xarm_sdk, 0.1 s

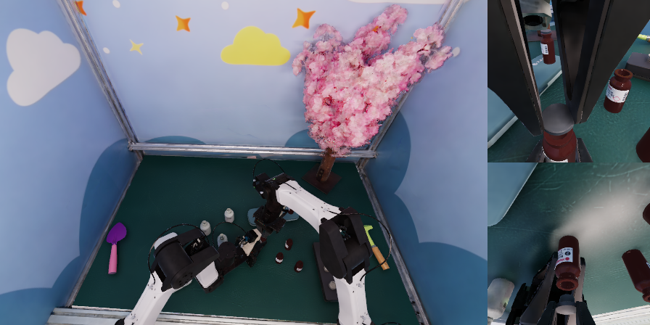R 312 -77 85, -20 17 -97, -61 -79 -2, 18. L 309 -72 31, 58 -79 -19, -81 -59 1, 25. Camera -56 -1 860, 68 0 -73, -1 -100 0
right.set_servo_cartesian([312.4, -77.5, 85.3, -178.8, 15.1, -37.3])
right.set_gripper_position(162)
left.set_servo_cartesian([309.0, -72.3, 31.0, 178.2, -79.0, -52.0])
left.set_gripper_position(229)

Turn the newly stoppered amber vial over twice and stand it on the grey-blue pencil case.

right.set_servo_cartesian([314.6, -79.6, 83.6, -179.1, 15.5, -37.9])
right.set_gripper_position(0)
left.set_servo_cartesian([309.1, -72.3, 31.1, 178.9, -79.0, -52.6])
left.set_gripper_position(4)
